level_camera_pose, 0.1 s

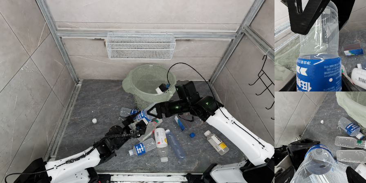R 89 574 367, -79 59 19, 58 60 56, 89. L 34 629 359, 68 5 73, 62 50 -60, 61. Camera 874, 1 76 65, 100 -1 0
R522644342421559519558560556089 L508657340568505573562550440061

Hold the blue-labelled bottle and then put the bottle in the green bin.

R523643341421558520558559556090 L508658340568506573562550439020
